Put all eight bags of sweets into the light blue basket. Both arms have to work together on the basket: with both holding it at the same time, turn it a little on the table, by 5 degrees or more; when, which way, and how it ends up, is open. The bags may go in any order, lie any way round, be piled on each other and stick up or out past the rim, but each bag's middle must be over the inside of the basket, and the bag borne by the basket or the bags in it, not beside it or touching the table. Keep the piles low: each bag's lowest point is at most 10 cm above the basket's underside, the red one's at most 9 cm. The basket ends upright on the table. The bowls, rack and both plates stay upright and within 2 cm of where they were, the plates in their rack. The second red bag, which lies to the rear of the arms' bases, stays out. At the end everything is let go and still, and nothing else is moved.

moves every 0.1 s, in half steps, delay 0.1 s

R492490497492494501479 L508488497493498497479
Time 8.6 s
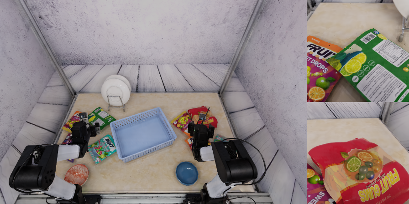C549 R572696382531530590595491471087 L402699381482544588598506517087

R483478494486486500479 L515478494489496495479
R464470489478478501488 L535470491483492492488
R446464490476472501500 L543458492482488490500
R431482482468468501500 L550468485478484489500
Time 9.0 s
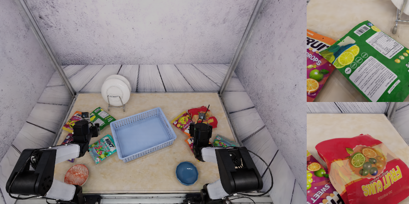C549 R570694380525536590597490477066 L406698380484550585599505516066

R419504473458462500500 L549486475472480488500
R418514465454462501500 L548498467466476489500
R418512463452462501500 L549500465466476489500
R416510462454462503500 L549498465466474489500
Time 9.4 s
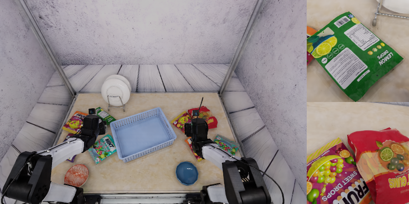C549 R559692378510551585599488495066 L418695378484561577598502518066

R415508460454462503500 L551502462464474489500
R417506455454462503500 L551510460460474490500
R421506457454466503500 L547512459462474491500
R442510464464474501500 L527510464471476496500
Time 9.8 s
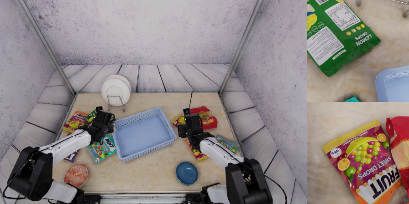C549 R546692375495568573598491515066 L430694375485574566597498524066

R450516465466478501500 L518508467475478497500
R459516466470480500500 L512506472480480499500
R458506474474480502500 L515502480482484499500
R461498481480482503500 L516498484486486500500
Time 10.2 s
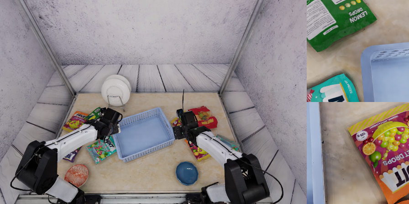C549 R539695371487580559596495527066 L436695371483583554595499532066

R470496486484486502500 L510498488488490502500
R474498488486488502500 L507498491490490501500
R476500489488490502500 L507500491492492499500
R474502490488488502500 L509502493492492499500
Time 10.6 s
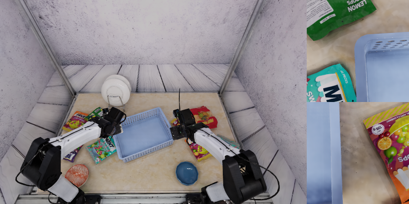C549 R535696369484584552595498532066 L438696369482585549594500535066

R475500492490488501500 L511502494492494499500
R475500492490488501500 L514502496492494497500
R479496495492490503500 L510500497494494499500
R483492496496492503500 L506496497496496499500
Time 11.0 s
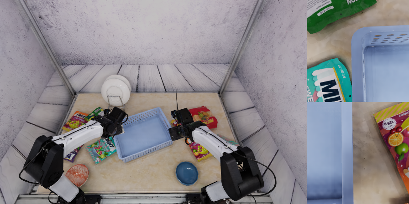C549 R533697368482586548594500535066 L440697369482587546593500536066

R488490500498494502500 L502494498
R490490499 L502494500
R490488501 L500492502
R490488501 L500492502
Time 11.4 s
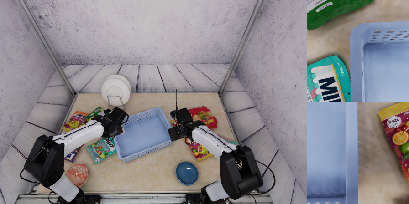C549 R533698368481587546593501536066 L440698368482588545593500537066

R492490501 L500494502
R494494501
hold
hold
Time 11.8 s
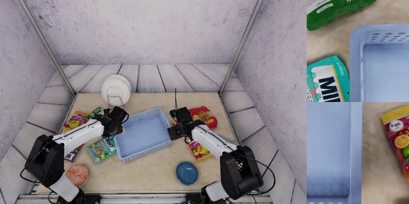C549 R532696368480587546593502538066 L440697368482588544593500538066

hold
hold
hold
R494516515 L494516513500498500500
R488530528500498500500 L487530522
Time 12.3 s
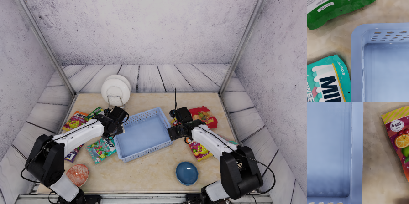C549 R531696368480587545593502538066 L440697368481588544593501538066

R488528528 L487528522502498500500
R486524530 L487530524
R486516530508498503500 L489530522
R486516532508498503500 L488538518
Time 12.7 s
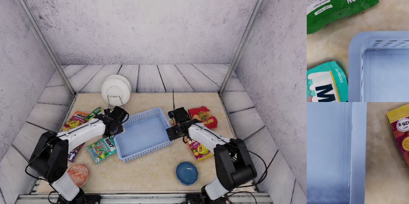C549 R530702371480588543592502538066 L440700371481588544592500539066

R488516528507500503500 L486540512
R491510521506500501500 L489532506
R493508519506500501500 L491526505
R493506519506500501500 L491526505
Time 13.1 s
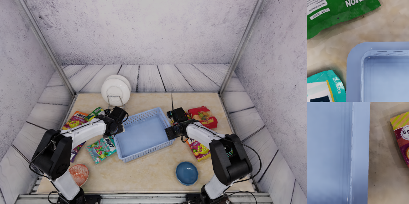C549 R529706373480588543592502539066 L439704374481587545592500540066

R495510519 L490530503
R495512519 L488532504
R495510519 L488532502
R496506515 L490526499
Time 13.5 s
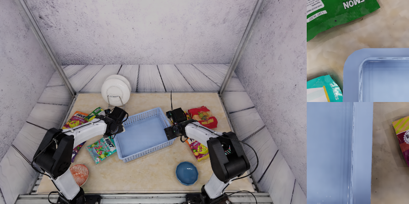C549 R528708375480588543592502539066 L438706375481587545592500539066

R498500512 L492520497
R497496510 L492516497
R499498508 L491516495
R499498508 L491516495
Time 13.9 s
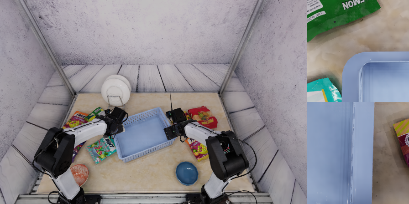C549 R528708375480588544592502539066 L438706376481587545592499539066

R499498508 L491516495
R501498506 L493514495
R501500504 L497508496
L500504498
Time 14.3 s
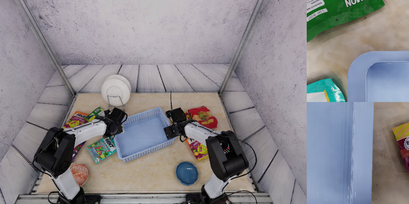C549 R527708376479587545592502539066 L437708375481588544592500539066

hold
hold
hold
R502502498498500500460 L500500500500498500460
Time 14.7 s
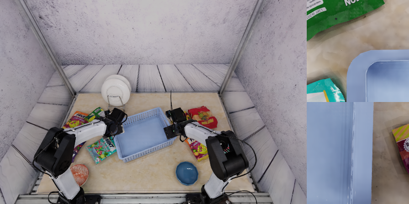C549 R527708377479586546592502539066 L437708375481588544592500538066

R502502498498500500460 L500500500500498500460
R502502498498500500460 L500500500500498500460
R502502498500500500473 L500500500500498500473
R502500498500500500483 L500500500500498500484
